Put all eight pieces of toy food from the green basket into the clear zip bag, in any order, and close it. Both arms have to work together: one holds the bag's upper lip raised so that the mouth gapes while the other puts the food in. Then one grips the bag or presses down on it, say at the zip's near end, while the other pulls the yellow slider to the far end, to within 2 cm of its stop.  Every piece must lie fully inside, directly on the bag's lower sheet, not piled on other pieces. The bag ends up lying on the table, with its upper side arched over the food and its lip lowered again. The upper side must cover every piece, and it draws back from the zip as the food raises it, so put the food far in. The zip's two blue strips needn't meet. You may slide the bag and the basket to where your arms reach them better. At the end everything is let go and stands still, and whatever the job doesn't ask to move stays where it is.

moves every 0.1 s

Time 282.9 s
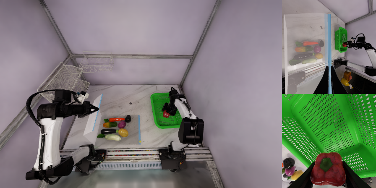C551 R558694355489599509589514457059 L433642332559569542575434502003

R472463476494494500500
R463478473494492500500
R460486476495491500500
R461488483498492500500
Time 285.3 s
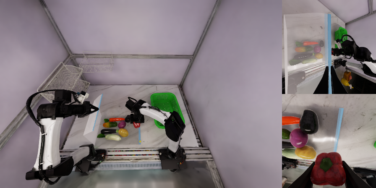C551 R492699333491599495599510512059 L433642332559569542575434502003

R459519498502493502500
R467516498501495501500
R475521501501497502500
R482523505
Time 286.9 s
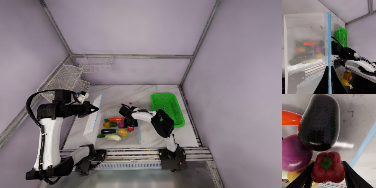C551 R480718332489599496598512518067 L433642332559569542575434502003

R499508499500500499506
R500507499
R501507499
R501507499
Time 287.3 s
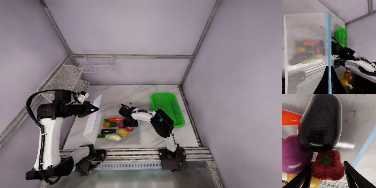C551 R479719332489599496598511518070 L433642332559569542575434502003

R501505499
R500502500
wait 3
R502480500
R505461501
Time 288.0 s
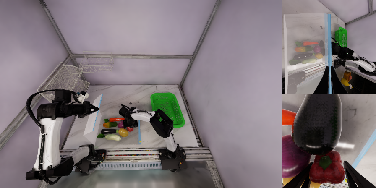C551 R480719332490599496598510518070 L433642332559569542575434502003

R518446501500499500495
R531434501501499500495
R548430498502499499491
R557432497502499498491
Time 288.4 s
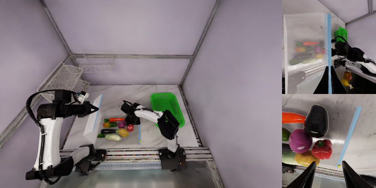C551 R487704333490599497598510517061 L433642332559569542575434502003

R558447494501498497491
R556462491500498495491
R555474489499497494491
R540483490498497495491
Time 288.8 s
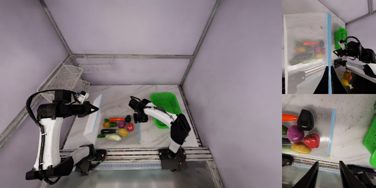C551 R502693332493600498598507516048 L433642332559569542575434502003

R540487490499497497491
R542490490500497498491
R550491488500497498494
R538489492501497499500
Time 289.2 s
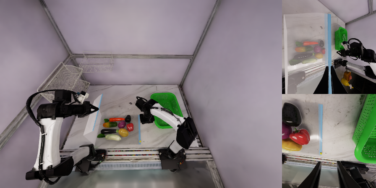C551 R514692330496600497599504516037 L433642332559569542575434502003

R537490492501496499494
R540492491501496498495
R546494489500497497500
R538493491501497498500
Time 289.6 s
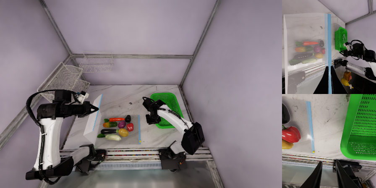C551 R526691329498600498599502515032 L433642332559569542575434502003

R531493491501496499495
R527495491500496499495
R526495491499496498500
R524494492500497498500
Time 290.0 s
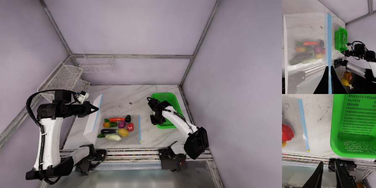C551 R533691328499600499599501516028 L433642332559569542575434502003

R520495492500497499500
R518495492500497499500
R516495492500497499500
R514495492
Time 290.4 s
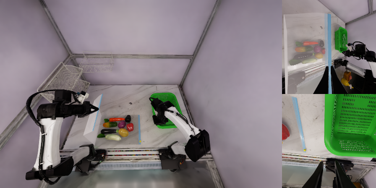C551 R537690328500600499599500517028 L433642332559569542575434502003

R514496492
R514496492
R511496493
R508495493
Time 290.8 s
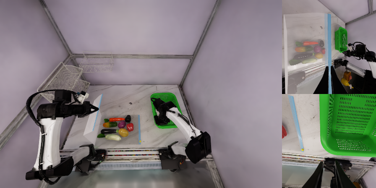C551 R540691327500600499598500518028 L433642332559569542575434502003

R505495493
R505496493
R505496493
R505496494
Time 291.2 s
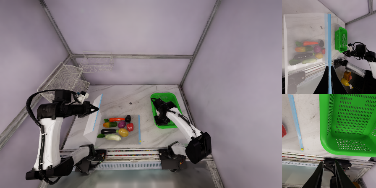C551 R540690327500600499598500518028 L433642332559569542575434502003

R504496494
R502498496
R501499498
hold
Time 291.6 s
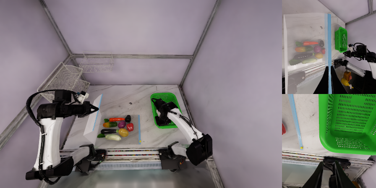C551 R541689325501600499598500519028 L433642332559569542575434502003

hold
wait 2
L514504500500500502498
L529507501500500505498
L539511501500499507498
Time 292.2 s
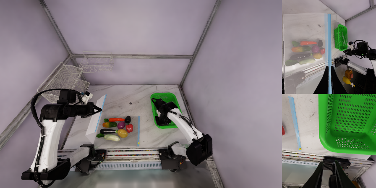C551 R541689325501600499598500519028 L440643330560570538577436496003

L525509505500494506498
L520513512500489507498
L522516515500488508498
L532519513501491509498
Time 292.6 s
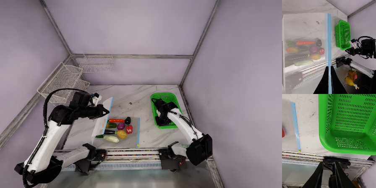C551 R541689325501600499598500519028 L451647329555574537581442495003

L522514513501491506498
L520517515502489506498
L522520515502490507498
L531523511503493508498
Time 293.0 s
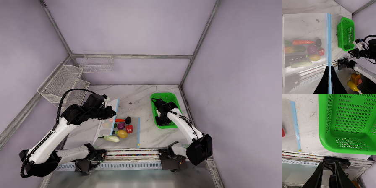C551 R541689325501600499598500519028 L461653329549579537586448497003

L523518511502493506498
L521521512503492506498
L522522511503493506498
L527528509503494507498
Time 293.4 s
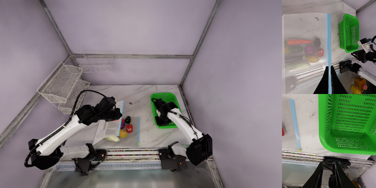C551 R541689325501600499598500519028 L470660330543582538589455498003

L521523509503494506498
L520524509503494506498
L520526509503494506498
L524532508503495507498
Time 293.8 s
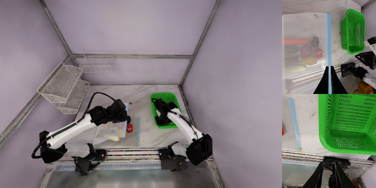C551 R541689325501600499598500519028 L478668331537585538592461499003

L519527508503496506498
L516528508504495509498
L516529508504495512498
L519535507504496516498
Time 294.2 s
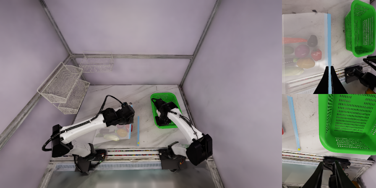C551 R541689325501600499598500519028 L485679331528588538596471499003

L518537507503496517498
L516534507504496517498
L514530507505496516498
L511531506505497517498
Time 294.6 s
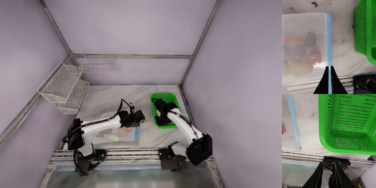C551 R541689325501600499598500519028 L492693331512592538599488500003

L508534505505498518498
L506534505504498519498
L503535505504498519498
L502535505504499519498
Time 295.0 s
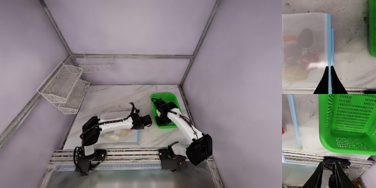C551 R541689325501600499598500519028 L496706332496592538600504500003

L497522504504499515534
L494509503504499510534
L493497503505499506523
L493493505505499505500
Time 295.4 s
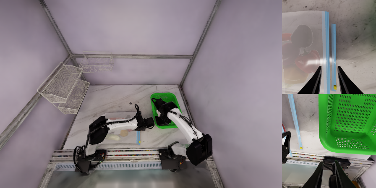C551 R541689325501600499598500519028 L496712331490592538599511500036

L493493504505500505500
L494493504505500504500
L495481503504500504505
L498467502503500503505
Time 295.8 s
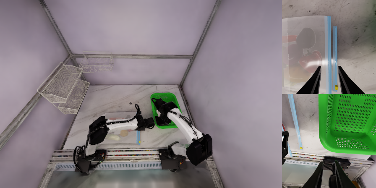C551 R541689325501600499598500519028 L496708332487591540599514500039

L501465502
L484475499499500496493
L464487494495500492493
L460493493494500491500
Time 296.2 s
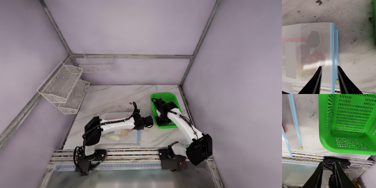C551 R541689325501600499598500519028 L490701331489591541599512501034

R487502492499501502500 L465492496494500485491
R474504484499503504500 L473497498494502482491
R467505479499504505500 L471505495492503482495
R464507475499506506500 L472505495492503481491
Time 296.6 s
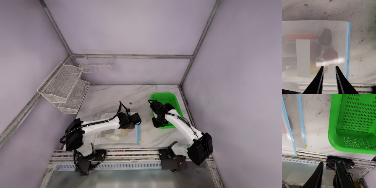C551 R534690322498600498598502521028 L476700330500593536600499503024

R464509473498509506500 L475503495492504480491
R466508474498509506500 L477503494493505480495
R466512475499510507500 L483508494494505482490
R466516476499511507500 L489514494495506484490
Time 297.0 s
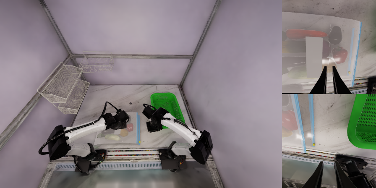C551 R523692314494600497598507517028 L465701329513594531599485505008

R468519478499511507500 L494518495495506486500
R470524482499511508500 L501518496497506489496
R473530485499511508500 L506514498499505491500
R475532487499509508500 L511511499500505492500
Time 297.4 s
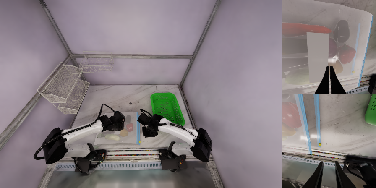C551 R515700307488599497599512510028 L462707328518594528598480504000

R480524492500507506500 L510507500500504493500
R482520495500506506500 L508506500500503493500
R486520496501505505500 L506506499500503494500
R489521494500504504500 L505507498499503495500
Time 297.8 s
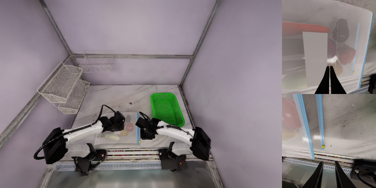C551 R510706306484599498599516505028 L462709328520594528598478503000

R491520494500503504500 L505506498499502495500
R491516496500503504500 L504505498499502495500
R493514496500502503500 L504506498499502496500
R494513496500502503500 L504506498499502496500
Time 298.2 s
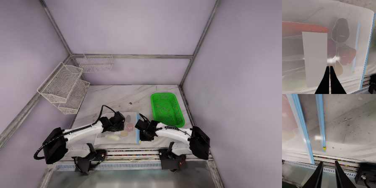C551 R508710305481598499598519503028 L463709328521594528597477502000

R495513495 L503506498499502496500
R496513495 L503507497499502496500
R496512495 L503506497499502496500
R497509496 L503506497499502496500
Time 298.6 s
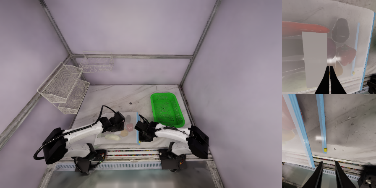C551 R507712304480598499598520502028 L463710328522593529597477502000

R499507496 L503506497498502497500
R500506496 L502506497498502497500
R501506496 L502506497498502497500
R502506496 L502506497498502497500
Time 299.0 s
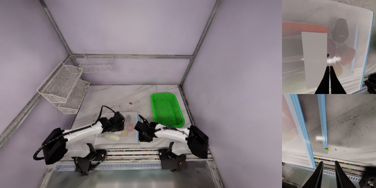C551 R506713304479598499598521502028 L463710328524593529597475502000

R502504497 L501505496498502498500
R501502498 L500505496
L498505496
L497505496498501502500
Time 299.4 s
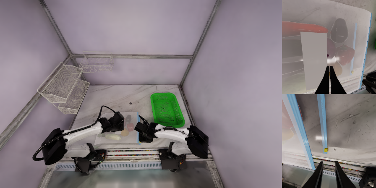C551 R507714304480598499598520502028 L464710328526592529596472501000

L497505496498500502500
L497505496498500502500
L497505496498500502500
L497505496498500502500
R494509500 L497505496498500502500
R489517500 L496505496498500502500
R490517500 L496505496498500502500
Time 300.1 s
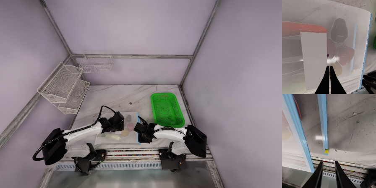C551 R506717303481598498598519502028 L464710328527592529596472501000

R489516501 L496505496498500503500
R488513502501500502500 L496505496498500503500
R488514502 L496505496498500503500
R492514501 L496505496498500503500
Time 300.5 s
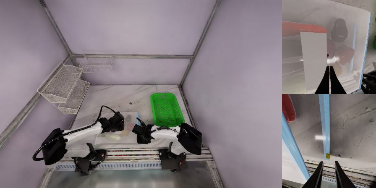C551 R503722303481598498598519502028 L464710329527592529596472501000

R494511502 L496505496498500503500
R494509502 L496505496498500503500
R493507502 L496505496498500503500
R493507503 L496505496498500503500
